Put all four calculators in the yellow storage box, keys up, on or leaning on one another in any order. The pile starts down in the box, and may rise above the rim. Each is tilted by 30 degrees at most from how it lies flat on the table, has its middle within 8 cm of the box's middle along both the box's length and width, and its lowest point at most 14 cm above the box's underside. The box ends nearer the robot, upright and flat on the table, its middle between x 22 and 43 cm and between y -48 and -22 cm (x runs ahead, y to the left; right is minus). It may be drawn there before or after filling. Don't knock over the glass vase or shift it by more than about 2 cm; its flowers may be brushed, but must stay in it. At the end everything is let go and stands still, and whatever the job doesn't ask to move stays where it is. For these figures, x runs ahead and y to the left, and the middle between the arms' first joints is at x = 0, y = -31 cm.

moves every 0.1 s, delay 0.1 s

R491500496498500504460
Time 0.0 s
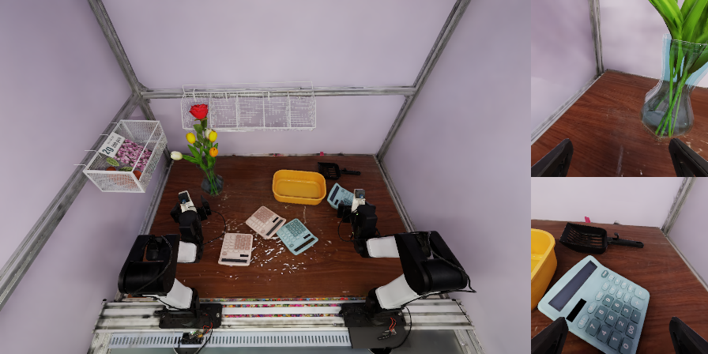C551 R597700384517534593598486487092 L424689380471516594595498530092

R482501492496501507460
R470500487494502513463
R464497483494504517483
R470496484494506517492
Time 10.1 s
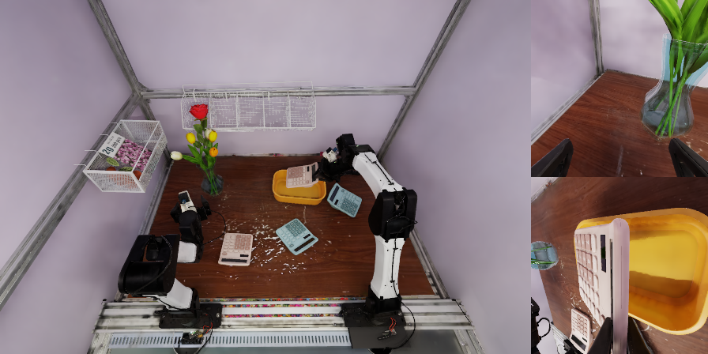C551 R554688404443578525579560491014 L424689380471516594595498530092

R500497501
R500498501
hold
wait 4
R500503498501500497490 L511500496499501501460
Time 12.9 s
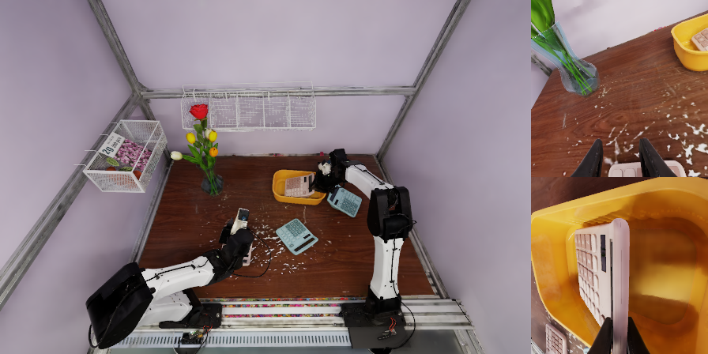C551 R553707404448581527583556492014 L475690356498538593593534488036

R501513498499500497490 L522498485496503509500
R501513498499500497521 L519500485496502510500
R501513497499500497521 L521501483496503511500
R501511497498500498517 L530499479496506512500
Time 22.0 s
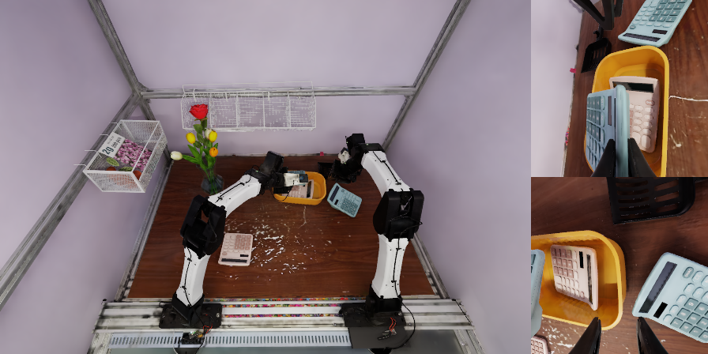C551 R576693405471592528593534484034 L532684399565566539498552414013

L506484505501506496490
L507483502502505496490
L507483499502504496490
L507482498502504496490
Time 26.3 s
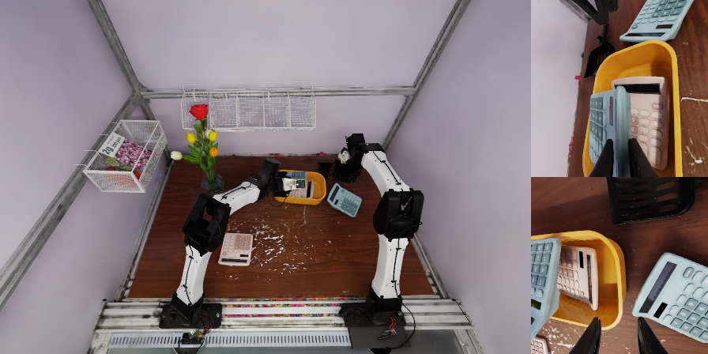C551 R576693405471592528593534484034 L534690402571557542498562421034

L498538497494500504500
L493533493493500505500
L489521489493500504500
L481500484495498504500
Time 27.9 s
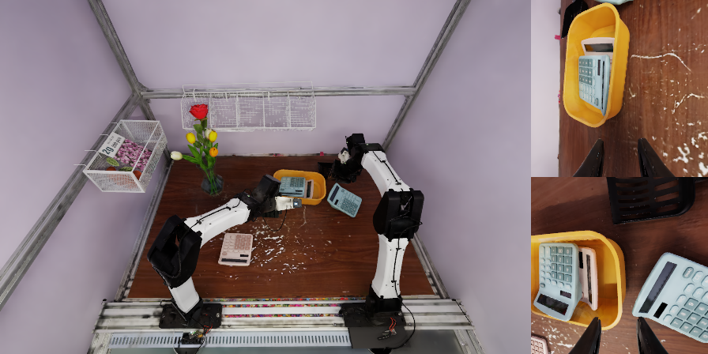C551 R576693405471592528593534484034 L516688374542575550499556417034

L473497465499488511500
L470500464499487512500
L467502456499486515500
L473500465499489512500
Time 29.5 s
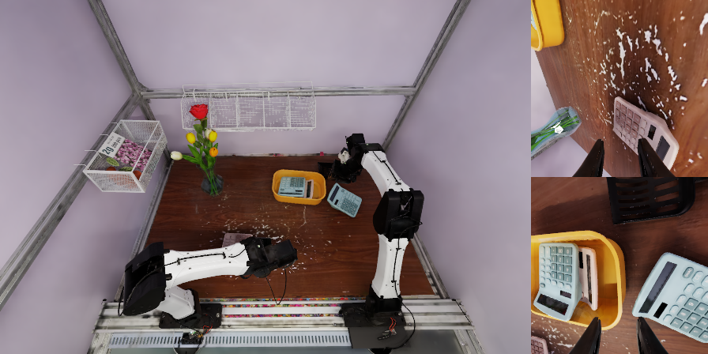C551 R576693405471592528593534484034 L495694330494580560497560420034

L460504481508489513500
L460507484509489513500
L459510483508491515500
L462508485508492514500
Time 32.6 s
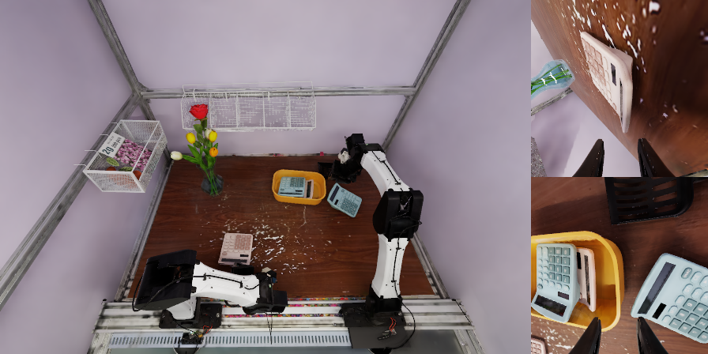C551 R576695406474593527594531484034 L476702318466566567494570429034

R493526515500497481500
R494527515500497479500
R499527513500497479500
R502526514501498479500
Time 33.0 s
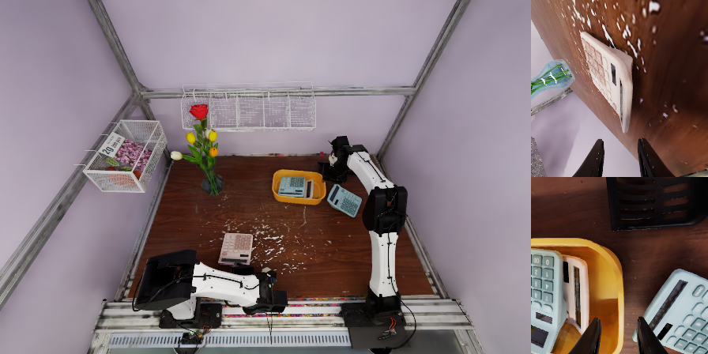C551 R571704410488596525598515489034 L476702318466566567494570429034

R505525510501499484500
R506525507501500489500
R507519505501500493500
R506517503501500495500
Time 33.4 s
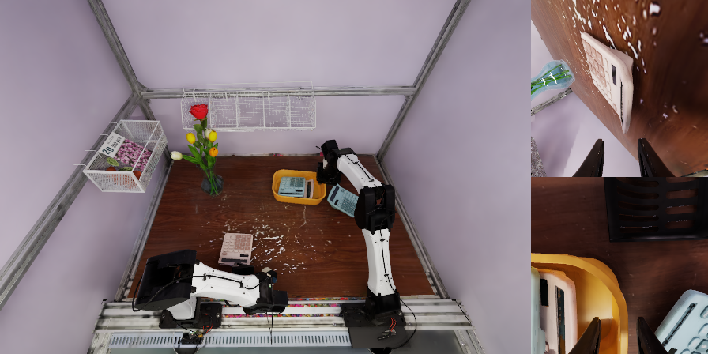C551 R571710413497597525599505490034 L476702318467566567495570429034

R505515501500500495467
R505512499499500496467
R504510499499500496487
R505510498498500496495
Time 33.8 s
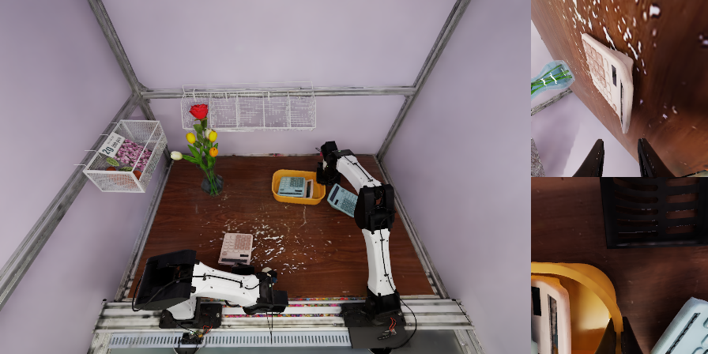C551 R572712414498596527599505490006 L476702318467566567495570429034

R503510494498500496495
R500509491498500496495
R495509483498500496495
R490509475498500496495
R483508464497500495495
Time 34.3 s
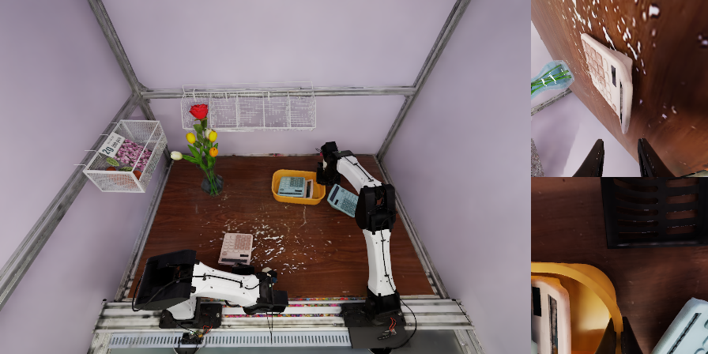C551 R571712413497596529599506489006 L476702318467566567495570428034

R477508457496499495495
R474507452495498494495
R476507450495497494496
R480506449494498494496
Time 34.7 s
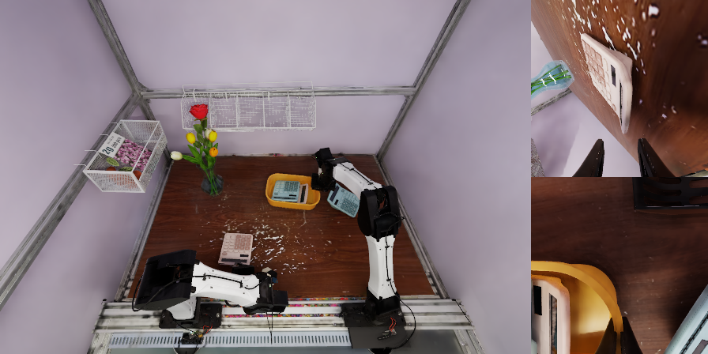C551 R562712404497595531599507489006 L476702318467567567495570428034

R483506448494499493496
R484505448494499493496
R484504447494499493496
R487504449494499493496
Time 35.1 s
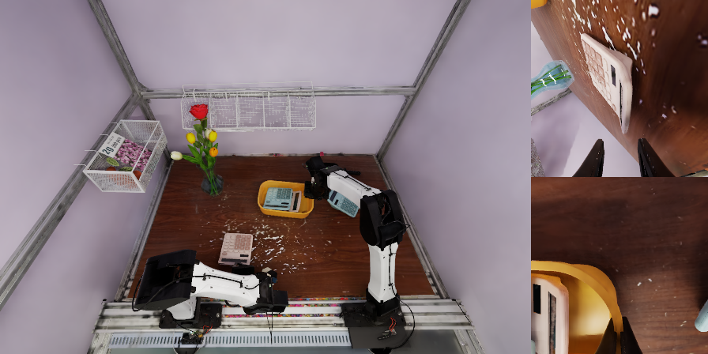C551 R554712393496595531599507489006 L476702318467567567495570428034

R490504452494499493496
R497503460494499493496
R502503466494499493496
R506503474494499493532
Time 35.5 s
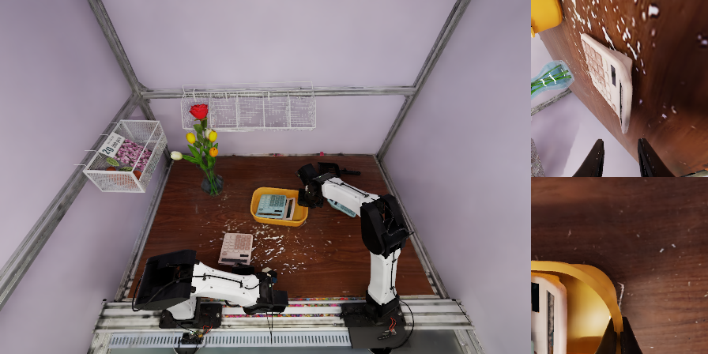C551 R548712386496595531599507489006 L476702318467567567495570428034

R509503477494498493532
R509502481495498494522
R507498490498499496500
R506490493499500497500
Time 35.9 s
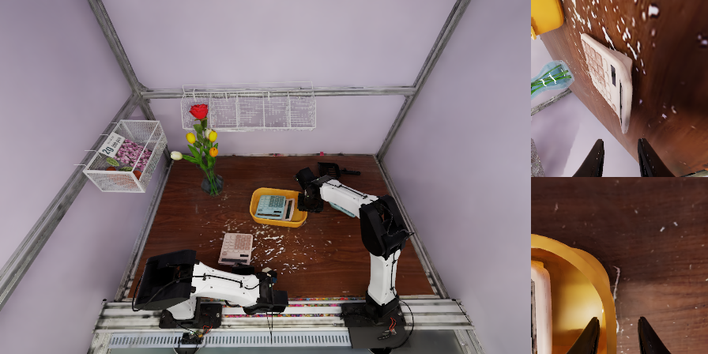C551 R549714381500597526599503490036 L476702318467567567495570428034

R505484493
R504473494501500497500
R502460498502501497500
R504452505505504492500
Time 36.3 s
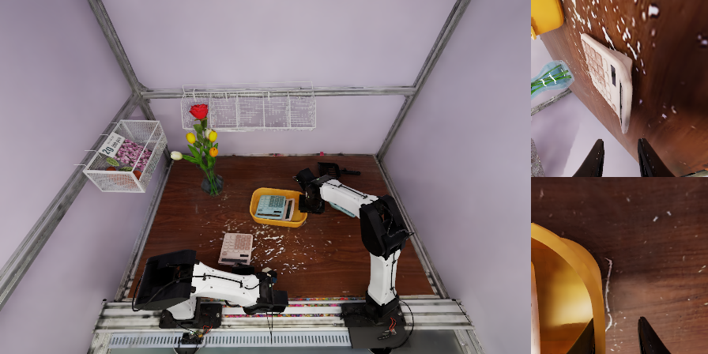C551 R550713378503598522600499490036 L476702318467567567495570428034

R508449509507507487500
R518459513506510482500
R527474515504512478500
R534493517502513477500
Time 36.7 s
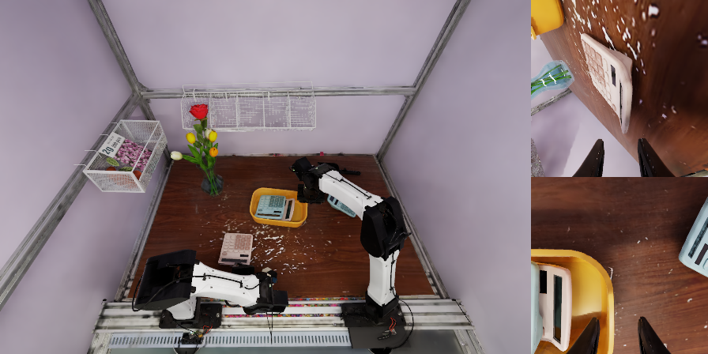C551 R550698384513595530599491486036 L476702318467567567495570428034

R536505515500513477500
R533505512500512480500
R529500512502510484500
R526497511503509487500
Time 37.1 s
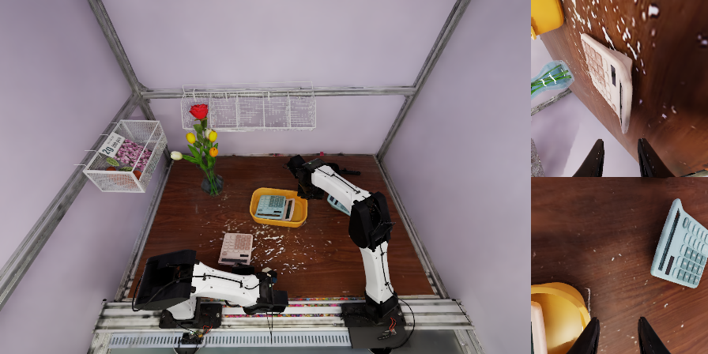C551 R557700389533590528594473478036 L476702318467567567495570428034

R523497509503508489500
R519498509502507490500
R517500508502506491500
R516500507502505492500
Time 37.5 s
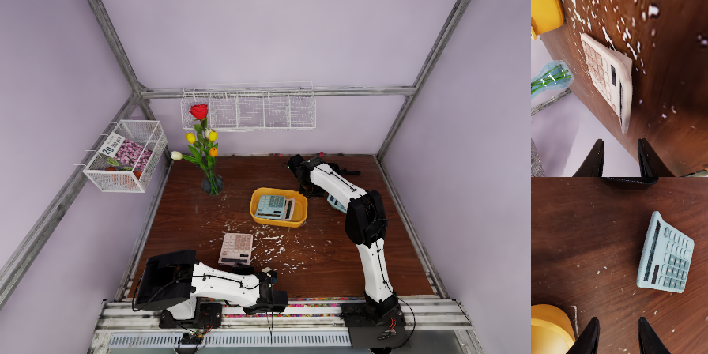C551 R561700392542586528590466473036 L476702318467567567495570428034

R516500506502505493500
R515499507502505493500
R513498506502505494500
R511498503501504495500
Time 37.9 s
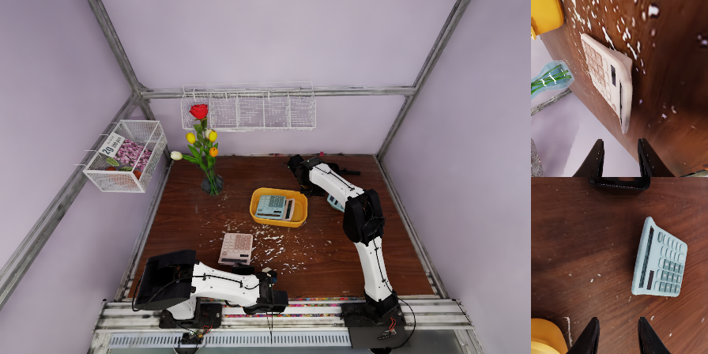C551 R564701394547584528587462470036 L476702318467567567495570428034

R509497501501503496500
R509497501501503497500
R508497501501503497500
R508497501501503497500
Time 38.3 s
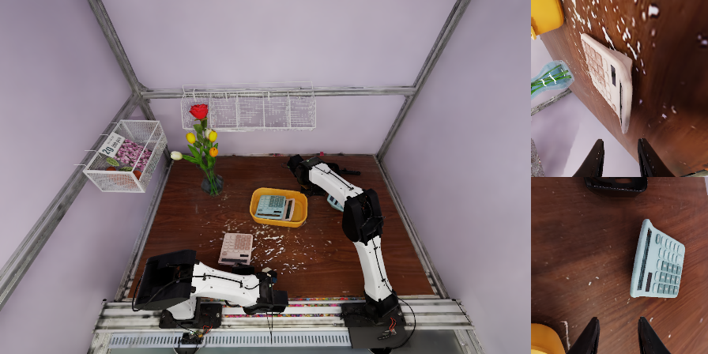C551 R564701394548583528587461469036 L476702318467567567495570428034

R507498501500503497500
R505499500
R502500499
hold
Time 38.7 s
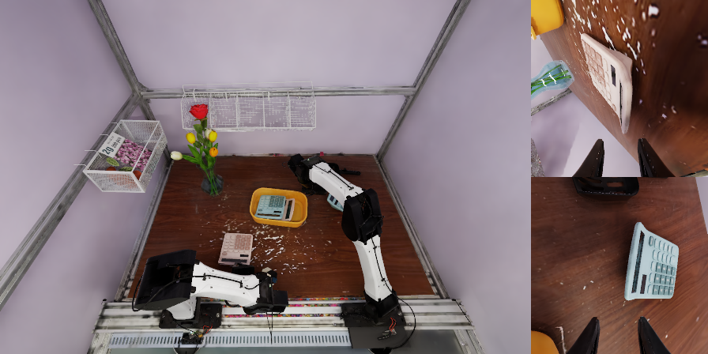C551 R566700395551582527585459467036 L476702318467567567495570428034

hold
hold
hold
hold
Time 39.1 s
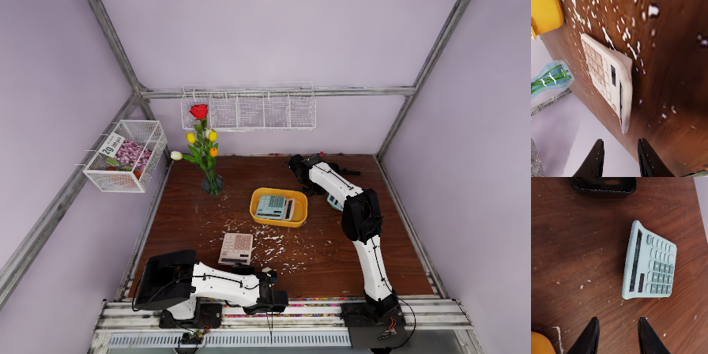C551 R566700394551582526584458467037 L476702318467567567495570428034

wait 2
R505505504501501499500
R511510508501502497500
R521517514502504493500
R530524519502506491500
R526519517503505492500
R526518518504505492500
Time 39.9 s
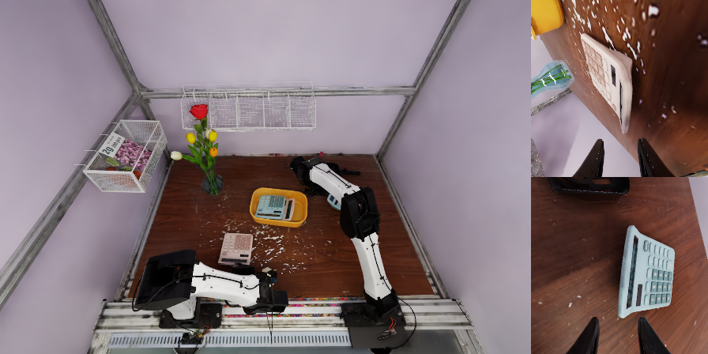C551 R574707398559578523579451463037 L476702318467567567495570428034

R526516520505505492500
R519511516505503494500
R518513514504502496500
R519513511503501498500
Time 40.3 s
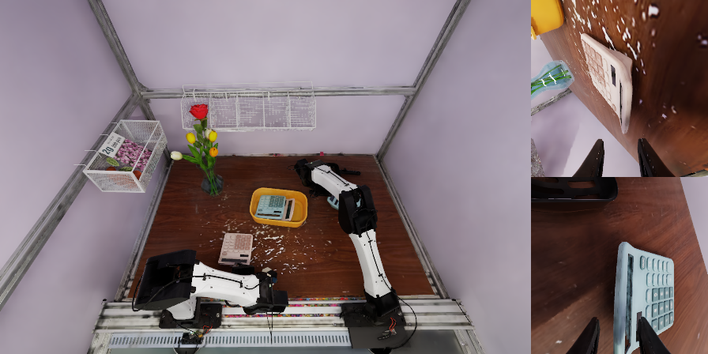C551 R580712402564574522574448458037 L476702318467567567495570428034

R517513509
R515515505
R509511504500499499490
R504508502500498499490
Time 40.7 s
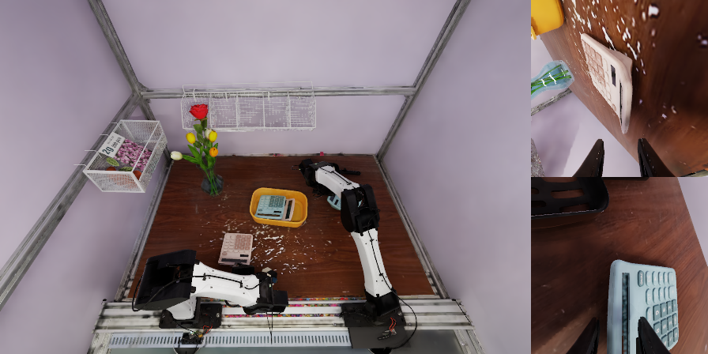C551 R585715404565573523574448456032 L476702318467567567495570428034

R502506500499498499468
R502506499499498498474
R499508498499499501483
R497510499499500503484
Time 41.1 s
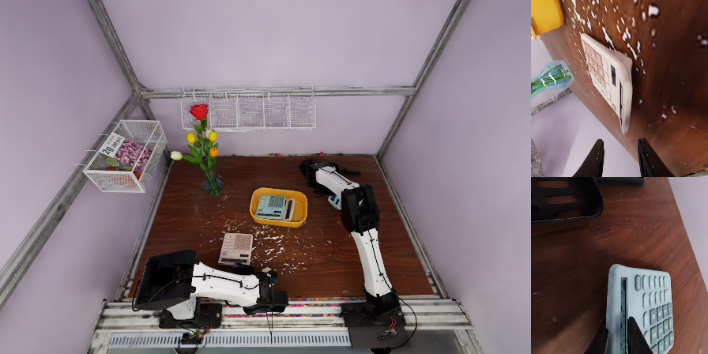C551 R587713404568569524571444458017 L476702318467567567495570428034

R493505497500497504484
R491500496502494504490
R485490492504487503490
R480480491506483503490
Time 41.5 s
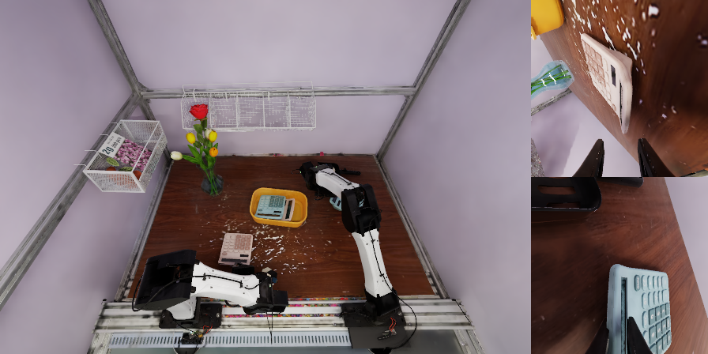C551 R588714402570567525571440462016 L476702318467567567495570428034

R474471492508478502490
R469463496510476501490
R466459497511474500490
R464457499511473500488
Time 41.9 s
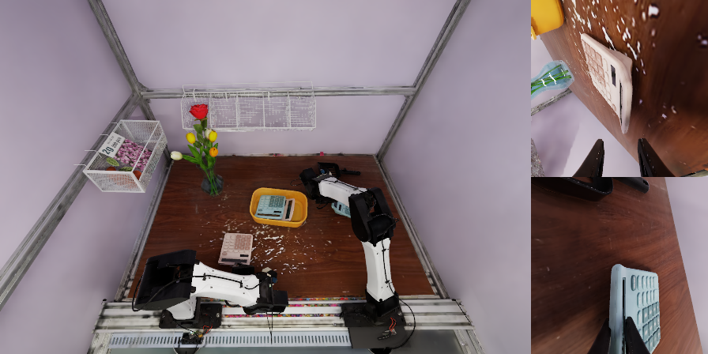C551 R582709395563566541577440479013 L476702318467567567495570428034

R465453498511473497488
R468447498511473495488
R467445498512474493490
R466445497511474493490
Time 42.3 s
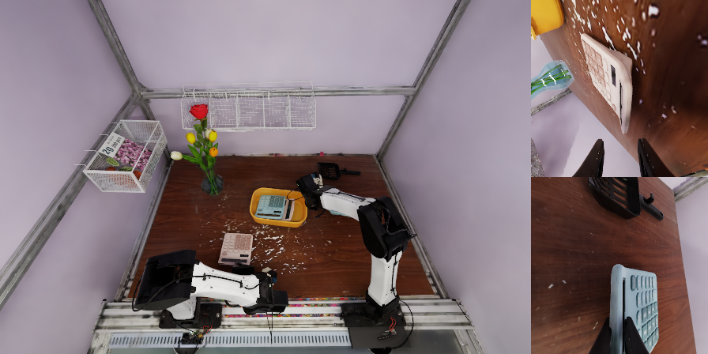C551 R574704392551565556580440496013 L476702318467567567495570428034

R463449495511474492490
R462452493510474492490
R460455493509474493490
R458456493509474493490
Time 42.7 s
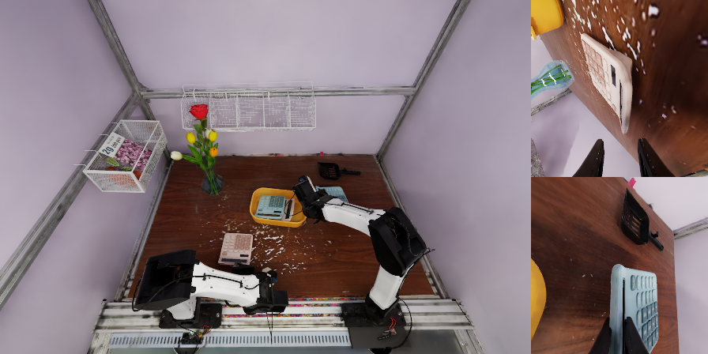C551 R562697389538560571574434516013 L476702318467567567495570428034

R456459493509474494490
R454462492508474495490
R466466497508482497490
R466468497508482498490
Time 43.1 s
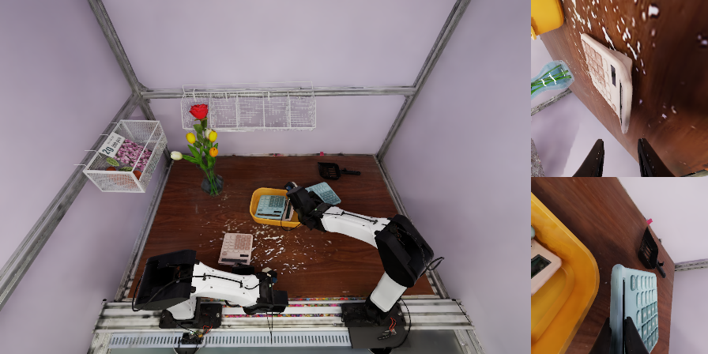C551 R547692385519557580561430536013 L476702318467567567495570428034

R463470496507481498490
R468470496507484499490
R462471495507483499490
R460473496507482500490
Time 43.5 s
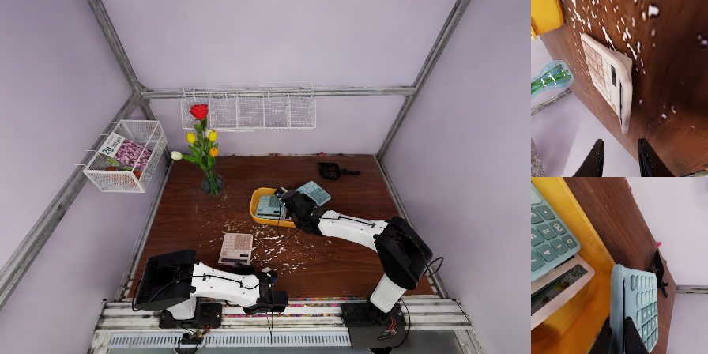C551 R538692383508558581551428546013 L476702318467567567495570428034

R465474498507484501490
R464476499507484501490
R467479501506486501490
R468481501506487501490
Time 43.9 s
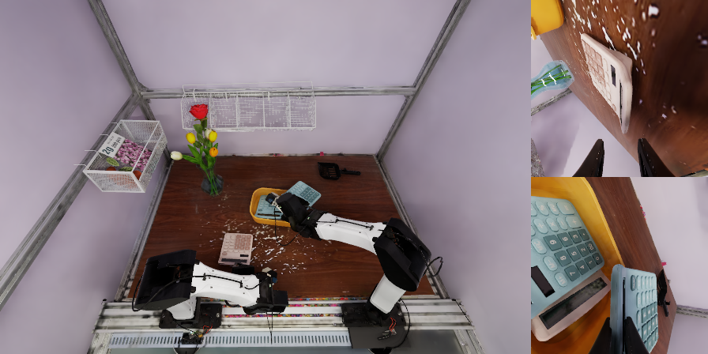C551 R529692381496558581542427554013 L476702318467567567495570428034

R470483502506488502490
R473481503506490503490
R476479505506492503490
R478478505507493503490
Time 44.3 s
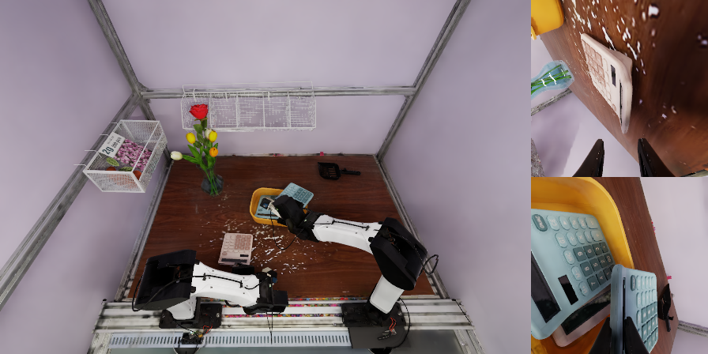C551 R523694380489560579535428559013 L476702318467567567495570428034

R478478505507494504490
R478476506507494504490
R478475506507494505490
R479475507507495505490
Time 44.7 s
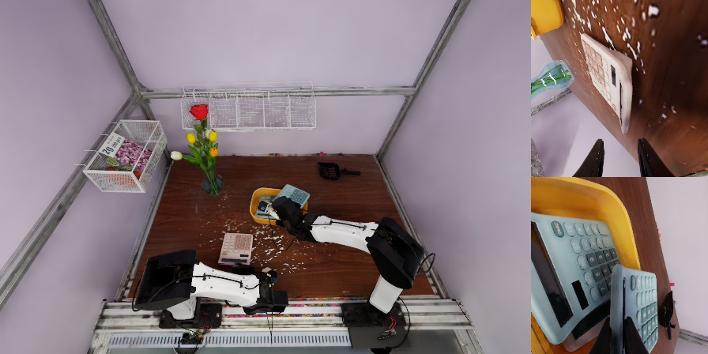C551 R521696379486561578531428562013 L476702318467567567495570428034

R481474507507496505490
R483473507508497505490
R485472508508498505490
R486472508508499505490
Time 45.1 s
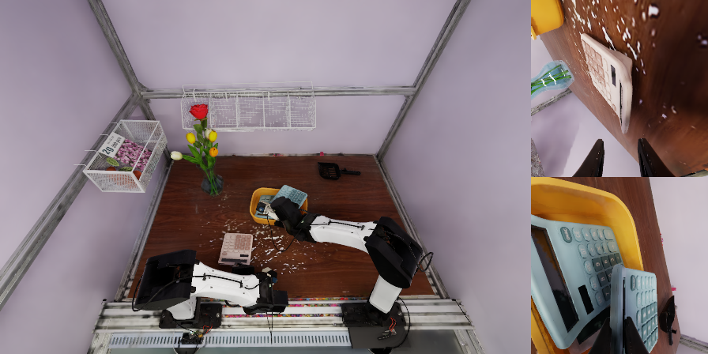C551 R519696379484561577529428563013 L476702318467567567495570428034

R487473508508499505490
R487473508508499505490
R489475507507499505490
R494482505505500503490
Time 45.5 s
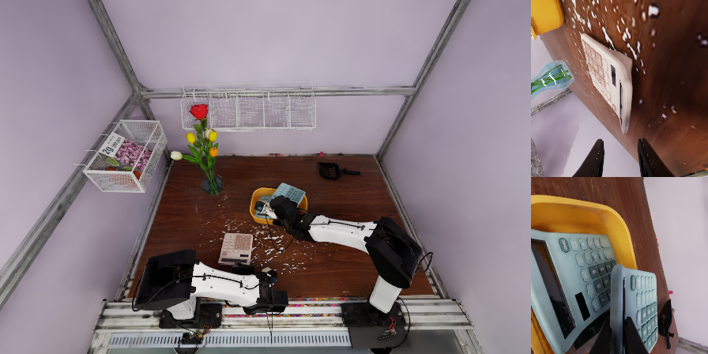C551 R516692380481558579531427561013 L476702318467567567495570428034

R499489503503501501490
R502494501
R503496501
R502496500
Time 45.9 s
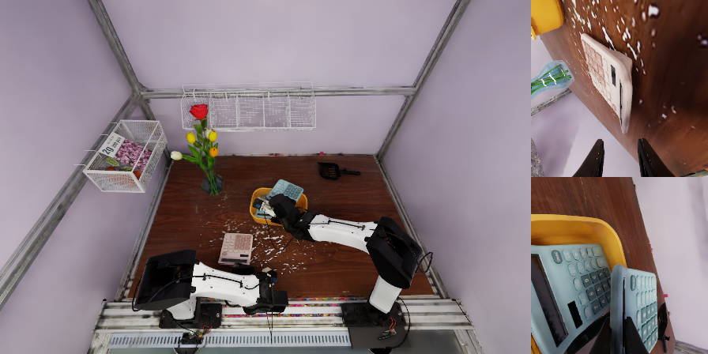C551 R515690381481556581531426559013 L476702318467567567495570428034

R502496500
R501497500
R501497500
R501497500
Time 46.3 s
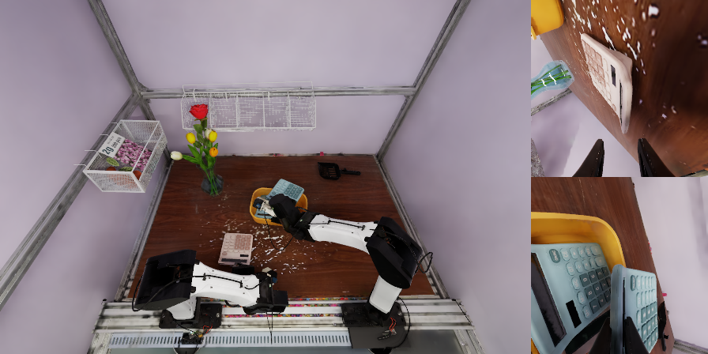C551 R515690381481556581531425559013 L476702318467567567495570428034

R501497499
R500497499
R501498499
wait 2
R501502499
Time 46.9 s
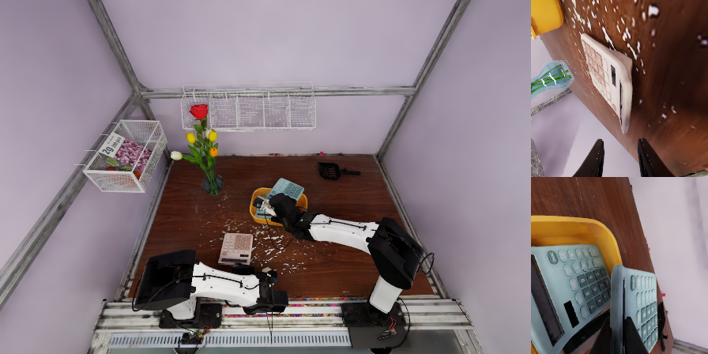C551 R515689381481555581532425558013 L476702318467567567495570428034

R500502499
R500502500
hold
hold
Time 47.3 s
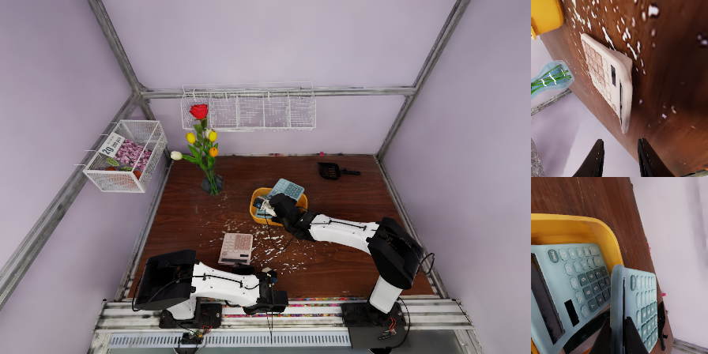C551 R516689381481555581531425558013 L476702318467567567495570428034

hold
R496507498500500501490 L498503502
R493512497500500502490 L497507505
R492521497501500503490 L495513509
R493530498 L492518512
R497535499 L491520515
R500537499 L494519517501501500500
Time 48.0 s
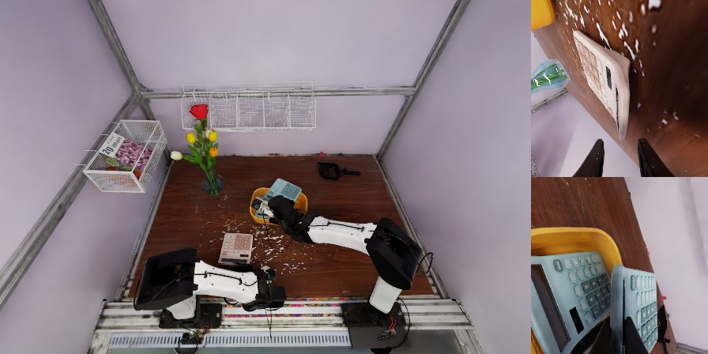C551 R513691380479553582534425557013 L474707320465567565496568427034

R501528499 L496517518
R501520499 L497516518502502499500
R501517499499500500522 L498513515502503500500
R502519499498500499522 L499511512502503500500
